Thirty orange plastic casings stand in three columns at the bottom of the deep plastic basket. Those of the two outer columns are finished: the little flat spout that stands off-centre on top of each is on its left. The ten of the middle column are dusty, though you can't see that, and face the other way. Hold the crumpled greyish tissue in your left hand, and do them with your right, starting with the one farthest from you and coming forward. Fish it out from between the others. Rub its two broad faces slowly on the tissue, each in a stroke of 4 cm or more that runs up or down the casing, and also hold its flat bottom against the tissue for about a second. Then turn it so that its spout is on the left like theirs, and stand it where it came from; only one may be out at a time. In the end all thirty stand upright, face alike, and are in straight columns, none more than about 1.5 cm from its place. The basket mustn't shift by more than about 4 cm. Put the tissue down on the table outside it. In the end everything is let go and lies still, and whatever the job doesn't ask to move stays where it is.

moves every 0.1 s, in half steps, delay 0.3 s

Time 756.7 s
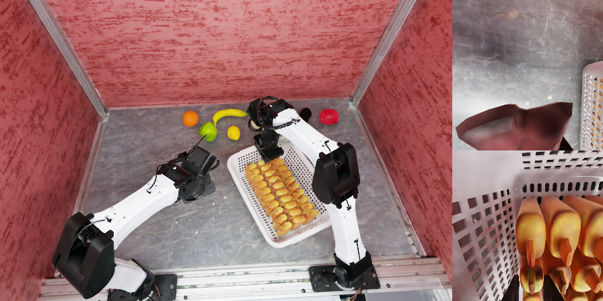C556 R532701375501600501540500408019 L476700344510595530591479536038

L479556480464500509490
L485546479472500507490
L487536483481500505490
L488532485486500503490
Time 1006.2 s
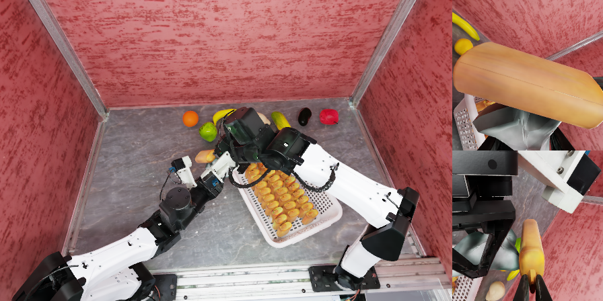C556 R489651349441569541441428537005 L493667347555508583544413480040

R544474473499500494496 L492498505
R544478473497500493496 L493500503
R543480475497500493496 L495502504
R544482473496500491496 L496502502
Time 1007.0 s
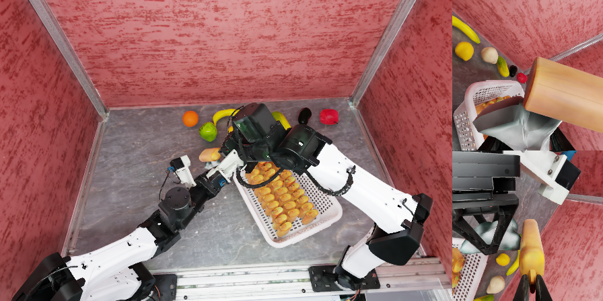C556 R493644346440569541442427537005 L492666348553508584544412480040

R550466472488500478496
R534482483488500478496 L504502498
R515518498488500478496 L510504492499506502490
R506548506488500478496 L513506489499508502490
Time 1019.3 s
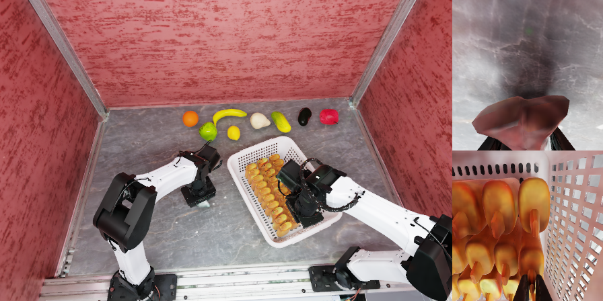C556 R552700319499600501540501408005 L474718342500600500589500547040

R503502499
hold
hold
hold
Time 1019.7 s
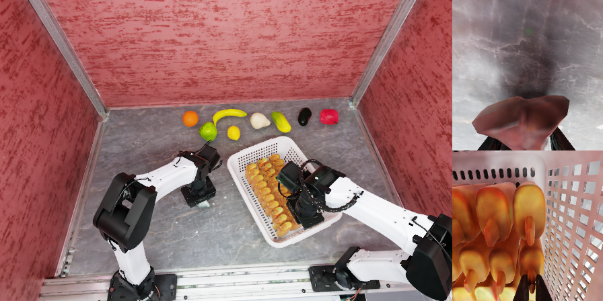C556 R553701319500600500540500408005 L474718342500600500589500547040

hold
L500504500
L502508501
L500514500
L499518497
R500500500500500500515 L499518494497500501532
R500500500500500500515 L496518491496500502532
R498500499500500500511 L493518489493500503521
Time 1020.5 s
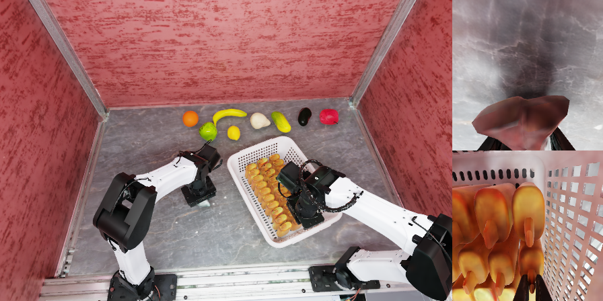C556 R553701319501600500540500408005 L474718343501600501589498547040

L494518487493500503500
L494518487493500503500
L494518487493500503500
R502480497 L494500487
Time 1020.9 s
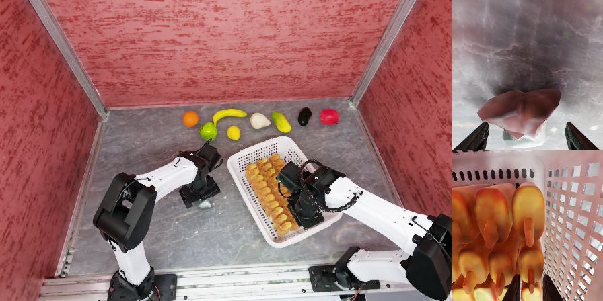C556 R553701319501600500540500408018 L474718343501600502588498547071

R506462494 L496478491497500501500
R507430493 L496448491
R506402494 L498420492
R522388502505502503516 L491394492
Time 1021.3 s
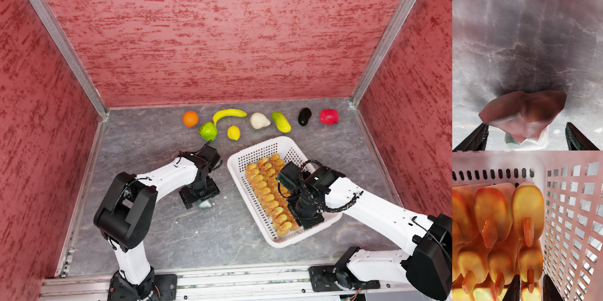C556 R553701318502600499540499409018 L474719342500600500588499547071

R541388506503502502516 L481382486501500498500
R546414505503500499519 L464400475
R538440502501496498511 L456422468493502503500
R527464498501494498506 L458442465492502505500
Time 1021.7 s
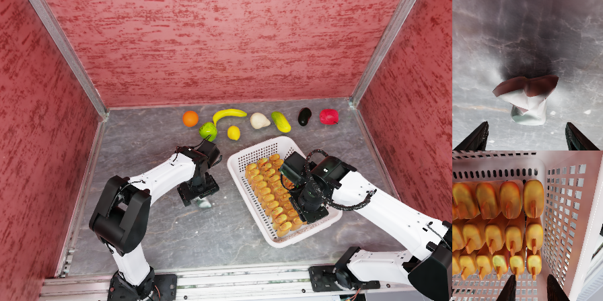C556 R553686320498600503539504408033 L473708343501600502588498547071

R519472500500494500500 L467452470493504503500
R516472505 L474456477
R509474505503496502500 L482462487
R505480503 L486464492
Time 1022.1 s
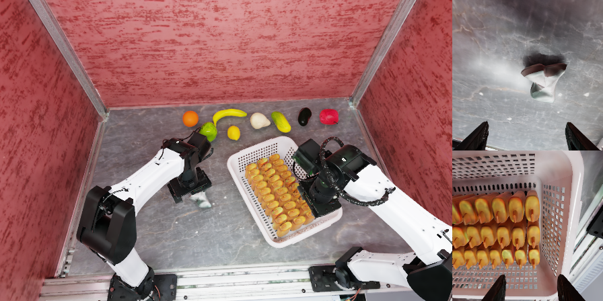C556 R558679321499600503538504408044 L467700339499600499588501548071

R504486500 L490464494
R503486502 L487464494
R503486502 L487462494505502496500
R503488502 L487462494507502497500
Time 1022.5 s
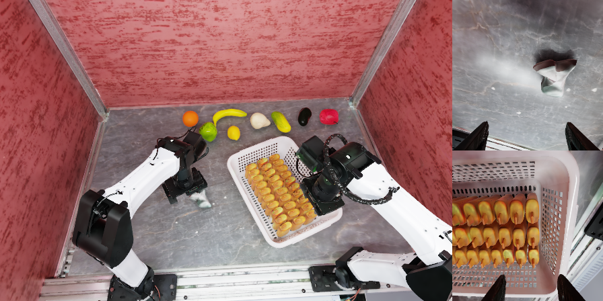C556 R559678322499600504539504408044 L465697338499600497588503548071

R502492501 L489464495507502497500
R501496498 L493470496504504498500
L497474498
L499476497
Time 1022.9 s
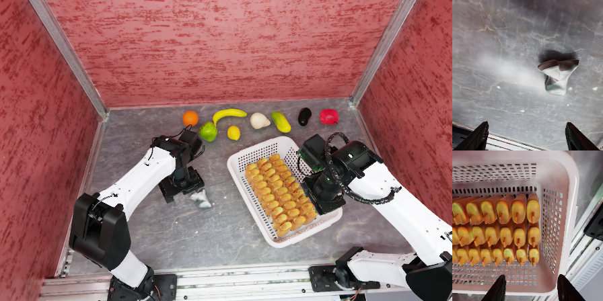C556 R559677322498600504540505408044 L463695338499600498588502548071

L501478498
L499480497
L501480498
L501482498
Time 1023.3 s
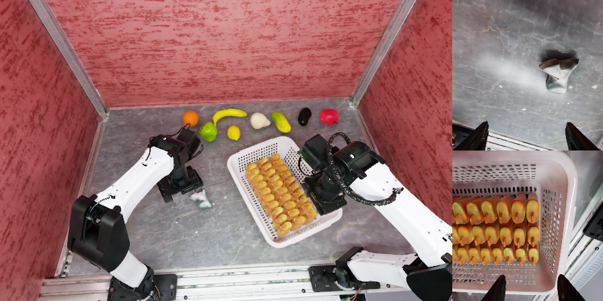C556 R559676322498600505540505409044 L462694337499600498588502547071

L501488498
L501494498
hold
hold
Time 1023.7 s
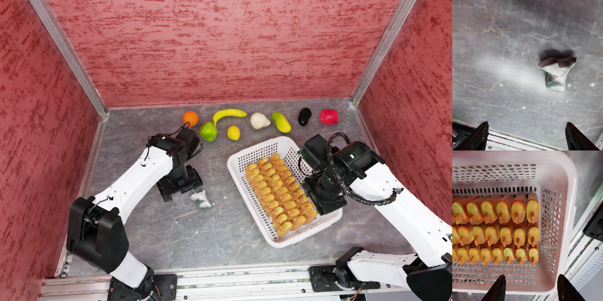C556 R559676322498600505540505409044 L462692337500600499589501547071

hold
hold
hold
hold
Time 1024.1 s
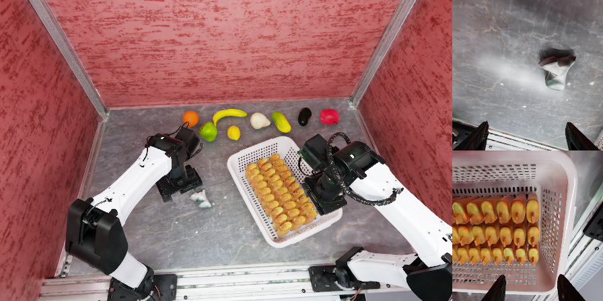C556 R559676322498600505540505409044 L462692337500600499589501546071

hold
hold
hold
hold
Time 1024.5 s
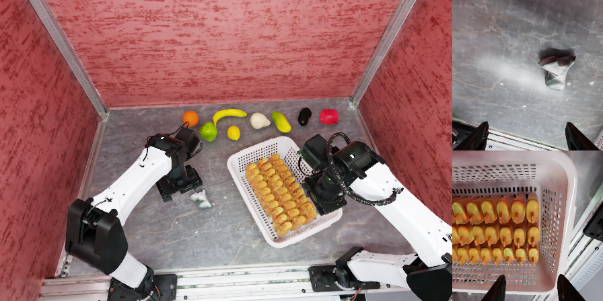C556 R559676322498600505540505409044 L462692337500600499589500546071

hold
hold
hold
hold
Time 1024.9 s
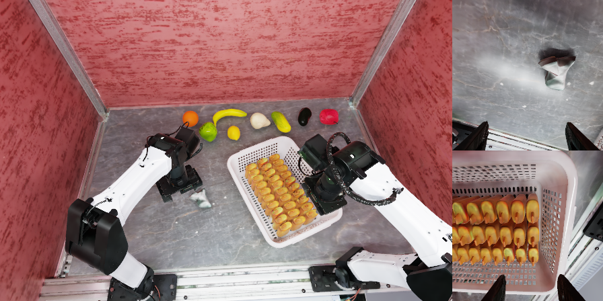C556 R559676322498600505540505409044 L462692337500600499589500546071

done
